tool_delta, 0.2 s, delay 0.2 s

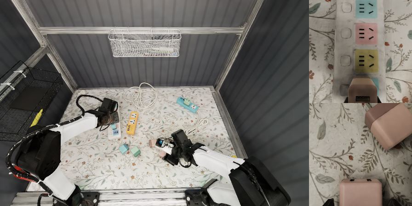R 61 769 259, -49 84 21, 39 -1 92, 60. L -267 718 461, -9 84 54, 98 -3 21, 25. Camera 793, 0 77 63, 100 0 0

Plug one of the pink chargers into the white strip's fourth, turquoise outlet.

R500500500500500500499 L476496524502496501485
